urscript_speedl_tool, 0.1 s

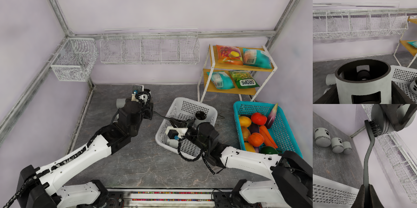R 64 629 413, -71 8 70, 35 -82 45, 8. L -66 532 464, 18 20 96, 98 1 -19, 67. Camera 852, -1 78 63, 100 2 0

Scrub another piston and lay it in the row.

speedl(in_tool([0.082, -0.034, 0.118, 0.14, 0.15, -0.04]), a=5) # right
rq_move(255) # right
speedl(in_tool([0.007, -0.012, 0.000, 0.05, -0.01, 0.03]), a=5) # left
rq_move(118) # left
